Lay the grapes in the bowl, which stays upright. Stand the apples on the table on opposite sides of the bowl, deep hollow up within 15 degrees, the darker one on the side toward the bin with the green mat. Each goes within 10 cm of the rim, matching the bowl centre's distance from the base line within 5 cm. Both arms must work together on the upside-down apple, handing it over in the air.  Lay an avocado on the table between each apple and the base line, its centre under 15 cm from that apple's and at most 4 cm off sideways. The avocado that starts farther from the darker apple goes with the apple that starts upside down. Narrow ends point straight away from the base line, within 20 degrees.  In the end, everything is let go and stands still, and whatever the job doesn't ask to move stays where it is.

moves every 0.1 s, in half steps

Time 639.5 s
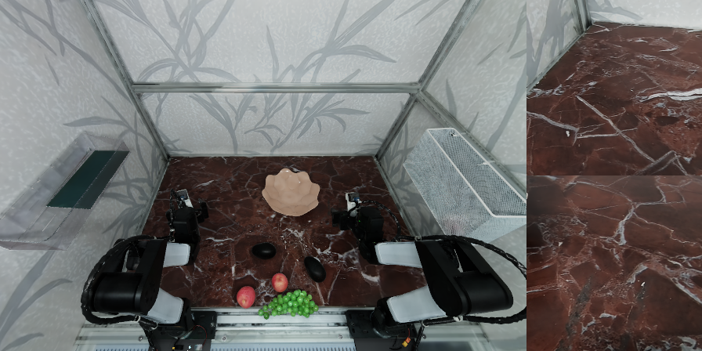C550 R586686359496547588599491509094 L427676360464531588593509535094

L522498482493500497500
L542498465485500495500
L579492434475500489500
L596494412464498487500
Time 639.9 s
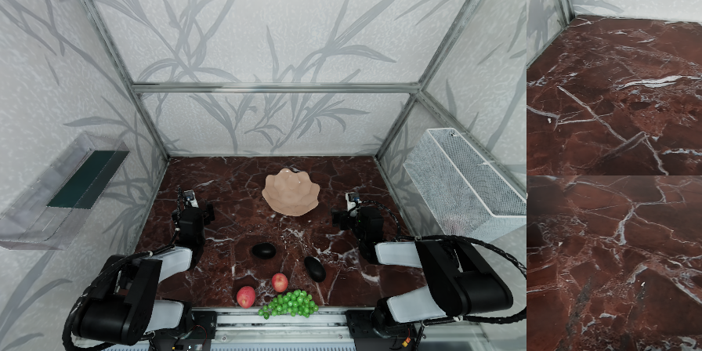C550 R586686359496547588599491509094 L438673356470536588595508529094

L605506391453494484500
L599518382443488487500
L593524374440484489500
L584526368438482493500
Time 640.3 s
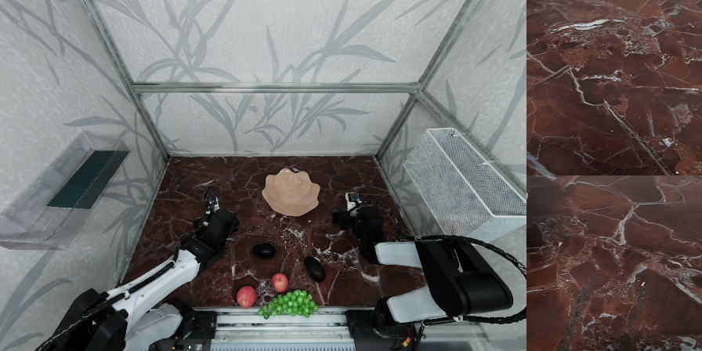C550 R586686359496547588599491509094 L463671341482557580598503521094

L575520364439480495495
L572516363441480496495
L571510366444480496500
L576504366446482495500
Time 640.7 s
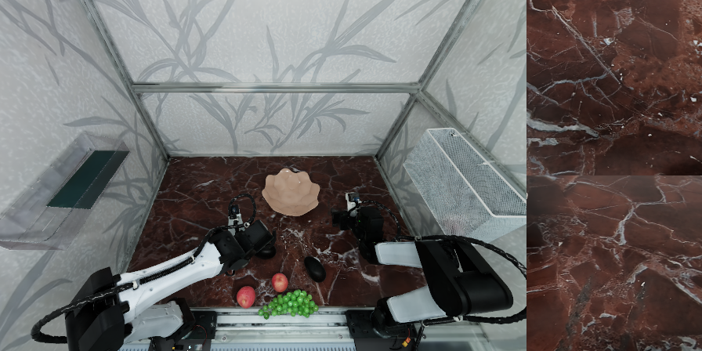C550 R586686359496547588599491509094 L483671323486577562598503519089

L581500370446482495500
L584498372445484494500
L587498373445486494500
L590496374445488494500
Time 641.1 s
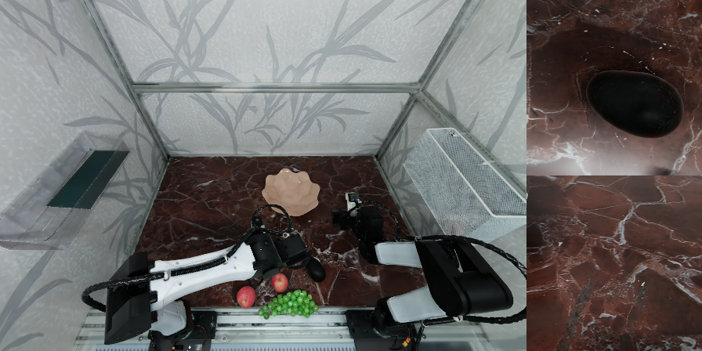C550 R586686359496547588599491509094 L503670306493591541598499520089

L588504379448490494495
L584512387449490496500
L546536421463490501500
L513552452475492506500
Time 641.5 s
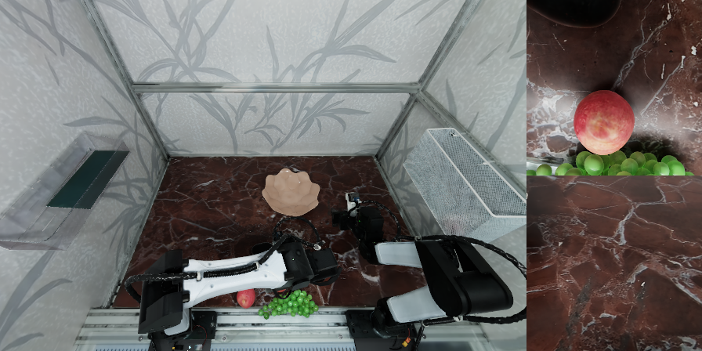C550 R586686359496547588599491509094 L518673291498598521598498521085

L488540477486492508500
L486526488492494507500
L489512493497496507500
L486508497497496507500
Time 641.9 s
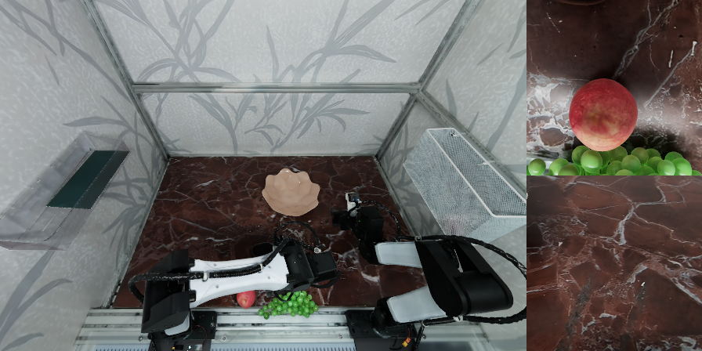C550 R586686359496547588599491509094 L519676289498598517597498522085

L484508496498496508500
L482508497496496509500
L481508495497498511500
L481508495497498511500
L481508495499498510500
L481508495499498510500
L482508497499498510500
L480506498499498510500
L480506498499498510500
L480506498499498510500
L480506498499498510500
L480508498499498510500
L481508495499498510500
L482506497498498508500
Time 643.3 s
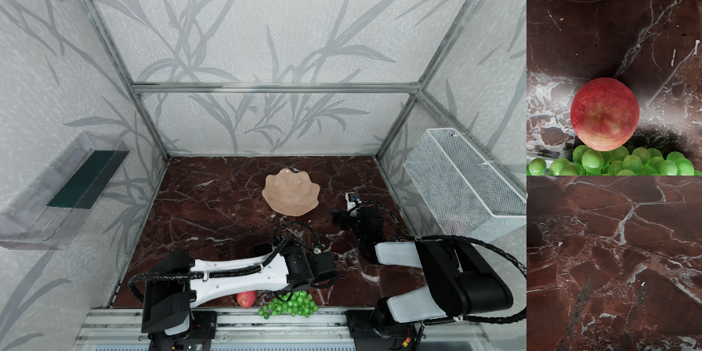C550 R586686359496547588599491509094 L519677289498599517597498523085

L485504498498498508500
L486504499498498508500
L487504498500498507500
L489504497500498507500
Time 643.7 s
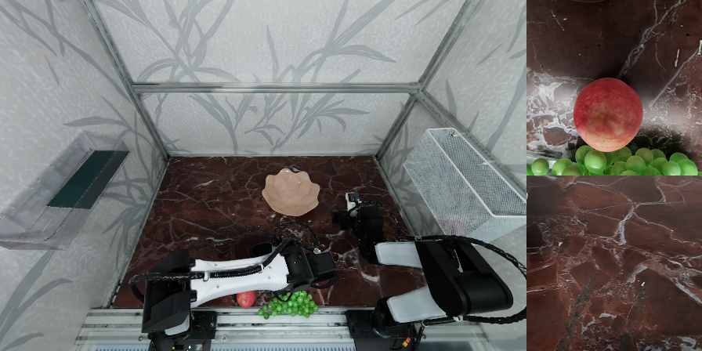C550 R586686359496547588599491509094 L518677289497599517597499523085

L489502497499498505500
L490502499499498505500
L490502499499498505500
L488524500499500505500
L489544504499500505500
L487574510
L494592517
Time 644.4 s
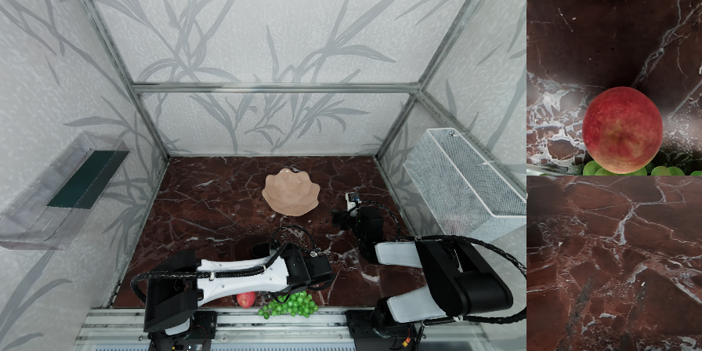C550 R586686359496547588599491509094 L515684289494599516597503524085

L501582518
L509564518
L515544517503502493500
L511536514
